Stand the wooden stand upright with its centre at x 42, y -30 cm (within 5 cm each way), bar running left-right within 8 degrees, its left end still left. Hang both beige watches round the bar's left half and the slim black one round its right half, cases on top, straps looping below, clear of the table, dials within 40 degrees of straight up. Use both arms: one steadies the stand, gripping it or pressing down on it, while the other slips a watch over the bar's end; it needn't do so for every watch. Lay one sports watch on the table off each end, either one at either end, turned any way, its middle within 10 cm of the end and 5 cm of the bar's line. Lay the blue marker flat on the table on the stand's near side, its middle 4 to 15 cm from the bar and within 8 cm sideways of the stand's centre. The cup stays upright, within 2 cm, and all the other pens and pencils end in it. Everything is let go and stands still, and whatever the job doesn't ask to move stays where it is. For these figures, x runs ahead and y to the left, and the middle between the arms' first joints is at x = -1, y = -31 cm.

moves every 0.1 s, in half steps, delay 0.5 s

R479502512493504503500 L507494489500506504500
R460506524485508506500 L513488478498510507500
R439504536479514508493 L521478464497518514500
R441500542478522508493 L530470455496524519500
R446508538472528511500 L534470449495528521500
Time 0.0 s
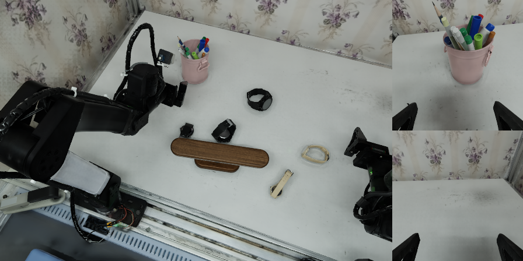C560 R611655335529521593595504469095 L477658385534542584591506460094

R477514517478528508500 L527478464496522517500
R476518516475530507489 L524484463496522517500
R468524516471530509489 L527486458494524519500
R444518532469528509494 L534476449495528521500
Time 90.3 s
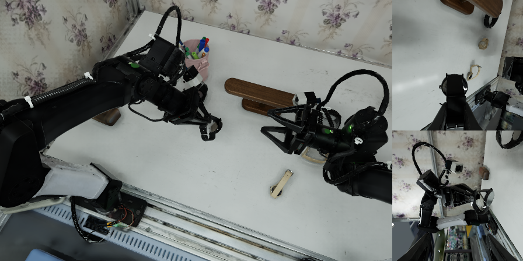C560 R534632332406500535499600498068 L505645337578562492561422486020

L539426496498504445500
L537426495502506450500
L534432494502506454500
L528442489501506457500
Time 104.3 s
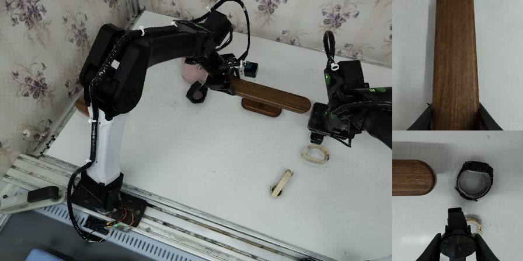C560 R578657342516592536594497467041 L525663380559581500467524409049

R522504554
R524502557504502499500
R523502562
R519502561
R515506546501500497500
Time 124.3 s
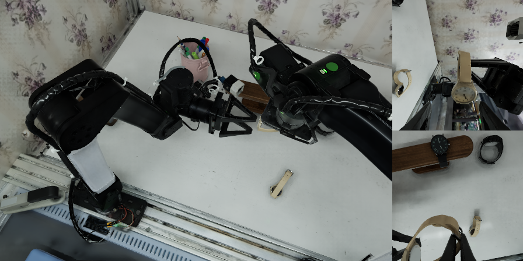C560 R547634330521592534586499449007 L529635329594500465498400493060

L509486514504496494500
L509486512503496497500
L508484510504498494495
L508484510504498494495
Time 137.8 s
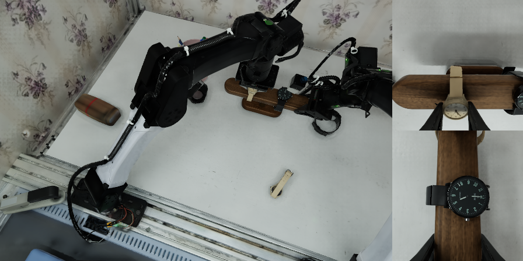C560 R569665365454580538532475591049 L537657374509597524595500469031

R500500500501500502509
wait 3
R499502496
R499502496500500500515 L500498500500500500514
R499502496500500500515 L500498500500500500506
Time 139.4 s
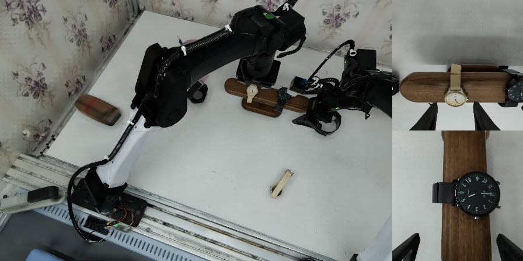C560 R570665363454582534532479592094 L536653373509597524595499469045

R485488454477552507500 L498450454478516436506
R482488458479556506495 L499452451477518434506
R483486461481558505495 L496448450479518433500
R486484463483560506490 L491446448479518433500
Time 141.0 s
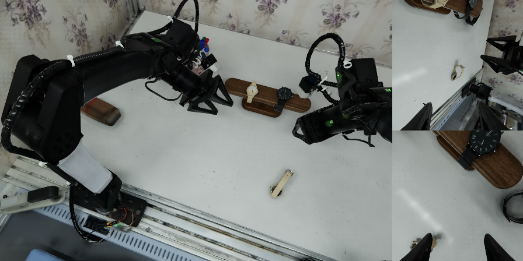C560 R564653335481593532593507537061 L512640344581553475552415487058

R489504453482560504494 L497474486504506483500
R489504453482560504493 L497474486505506485500
R489504453482562503495 L498476490504506488500
R489506453482562503495 L500486494503504490500
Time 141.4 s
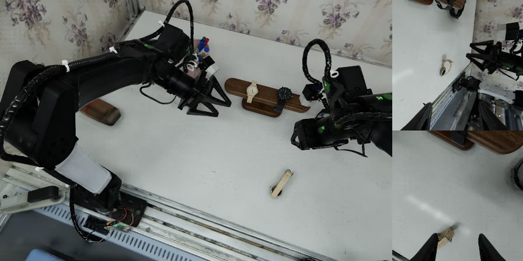C560 R560654327487596525599512506045 L512637342585544471542410487058

R490506457484558502500 L499496496
R494504468488546502500
R496502474492540501500
R496502478494534500500
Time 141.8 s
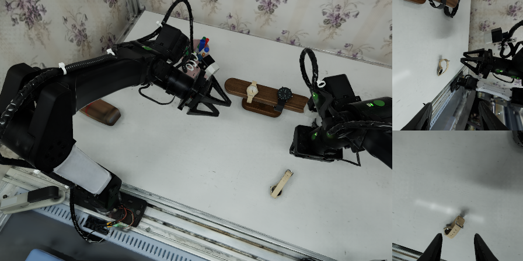C560 R558655320490598518598513482037 L512635341587540470538408485058

R494502479494530500500
R494500483496526500500
R494500485496522500500
R494500485496522500500
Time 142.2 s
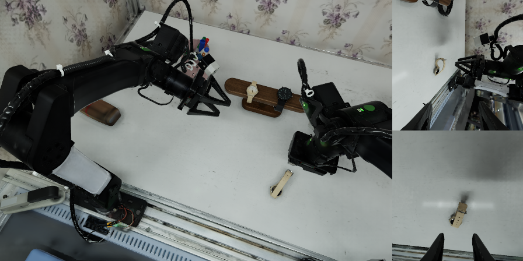C560 R556657314492599511590512458035 L512634340587538469535408485058

R494502483496522501500
R494502485496518501500
R496498489498512501500
R495494498500508500500
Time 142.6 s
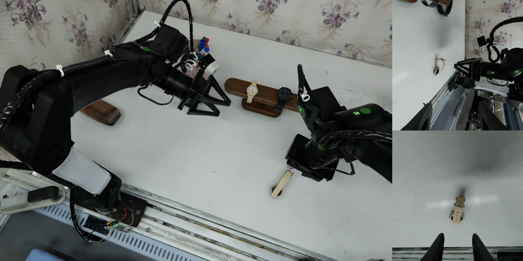C560 R556658311493599508584510447035 L512634340587538469535408485058

R496494500
R496494500
R496494501
R496494501
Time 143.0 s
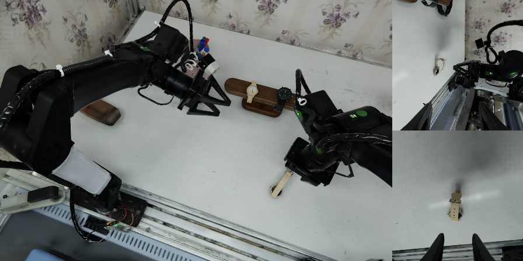C560 R555659309493600505580509441035 L512634340587538469535408485058

R499494503
R499494503
R500496504
R500496504
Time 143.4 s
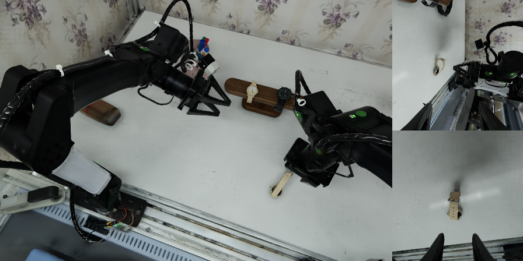C560 R555659309493600505579508440035 L512634340587538469535408485058

R501496504
R501496504
R500498504
hold
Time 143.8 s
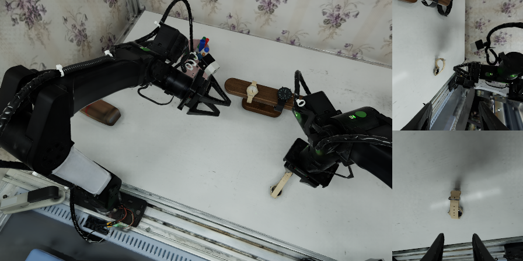C560 R555658308493600506579509439035 L512634340587538469535408485058

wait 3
R501514508
R500526513
R500544517
R500556517500502500500
R502564512
R504548509
R503542507
R504540505
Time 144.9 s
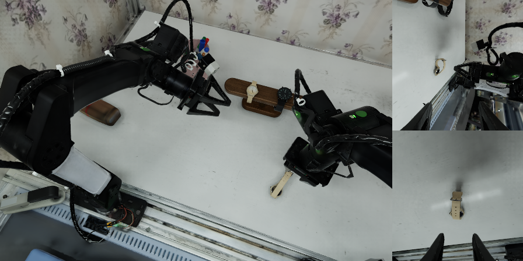C560 R554660310493599507579510439035 L512634340587538469535408485058

R504544499
R506544498495502498500
R506538498495502498500
R506538498
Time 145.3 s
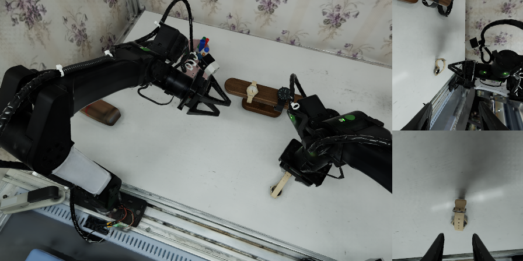C560 R554664312493599508579511440035 L512634340587538469535408485058

R505538496
R506536493493502498500
R506530493493502498500
R506526493495502498500
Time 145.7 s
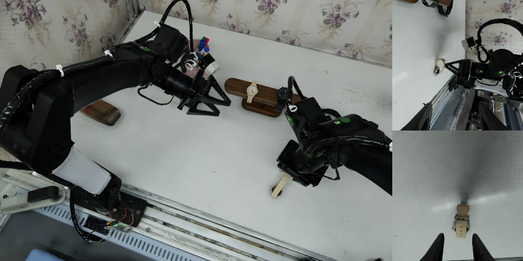C560 R553667313493599508579511440035 L512634340587538469535408485058

R508524493
R507524491493502498500
R507524491493502498495
R505520492493502498495
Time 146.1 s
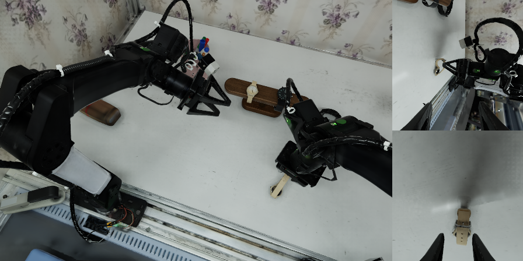C560 R553669313493599508579511440035 L512634340587538469535408485058

R502512495497500499492
R501504497500500500492
R502500499501500502492
R500498500501500502492
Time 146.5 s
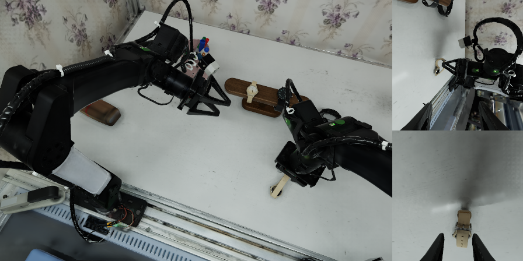C560 R554671312494600507579509439032 L512634340587538469535408485058

R501498502501500502492
R500498500500500500492
R500498500500500500493
R500498500500500500494
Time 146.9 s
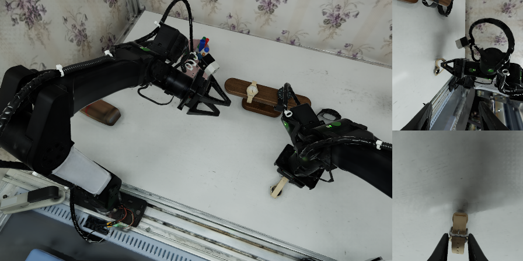C560 R554673312494600506579508439021 L512634340587538469535408485058

R500498500500500500495
R500498500500500500495
R500498500501500502506
hold
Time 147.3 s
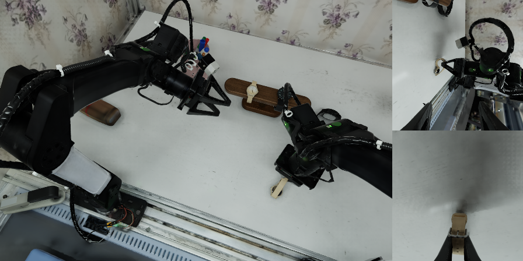C560 R554673312494600506579509439014 L512634340587538469535408485058

hold
hold
hold
R498482501
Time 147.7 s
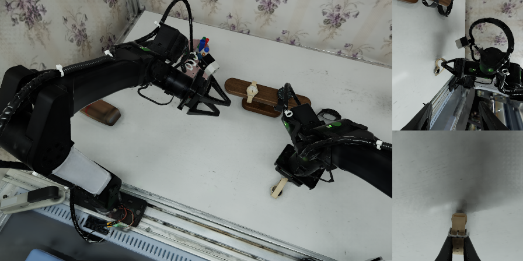C560 R554673312494600506579509439014 L512634340587538469535408485058

R500464500
R494450502498488494500
R491442505496476489500
R491446504492462479500
R492460495488454473500
R495472487484448468500
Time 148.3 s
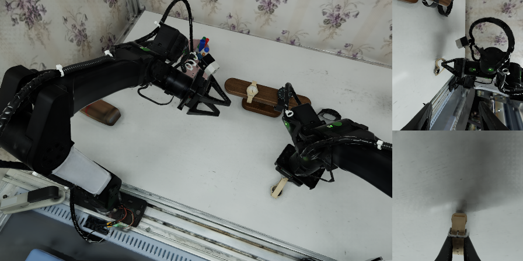C560 R554671312493600506579509439014 L512634340587538469535408485058

R500474487483448466500
R502470489485446465500
R501470491487446464500
R501472491488446464500
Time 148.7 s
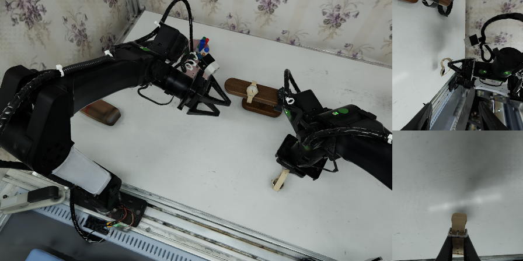C560 R552662315497600507586506449014 L512634340587538469535408485058

R502474493490446463500
R503474497492446462500
R502472499494446462500
R503472501498446460500
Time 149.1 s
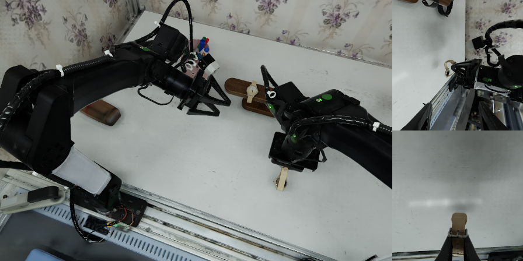C560 R550658315509600503595492471014 L512634340587538469535408485058

R501472502500446461500
R501474504502448461500
R500474506505448462500
R499474509507448463500
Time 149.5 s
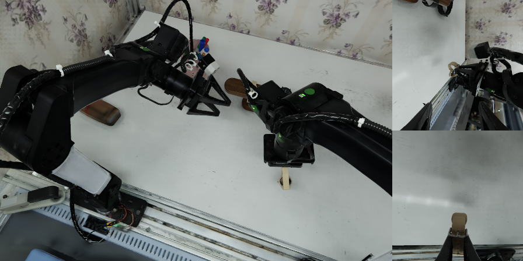C560 R548654314522597505597478495014 L512634340587538469535408485058

R497474510510448464500
R498474511512448463500 L507498497498502494500
R496472512514448465500 L515498494493502488500
R496472512516450468500 L525498488489506476500
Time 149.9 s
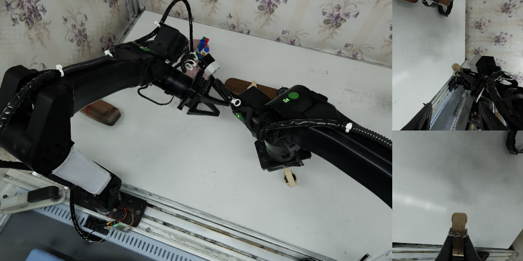C560 R547650314535592516590462521014 L512634340587538469535408485058

R496472512518454474500 L532498482484508470500
R497474514516462479500 L535494480484510468500
R497478514513472484500 L529486487489510472500
R494480513511476485500 L526484490494510472500
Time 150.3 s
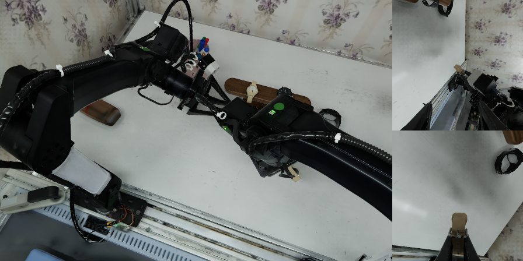C560 R545648315543586527578450538014 L512634341588537470535407486058

R493484509512478487500 L524488491493508475500
R492484507512478487500 L524498484492510478500
R494484507512478487500 L527498486492510478500
R493482509513478489500 L525494486493510477500
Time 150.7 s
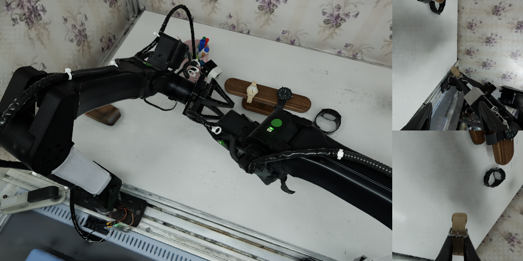C560 R545645315544581540565441548014 L515635339591525467524403494058

R495484508511480489500 L521492488495508481500
R495486508510486492500 L513490489498506484500
R494486507508490493500 L507488491502506489500
R495490504507494495500 L505496490503506492500
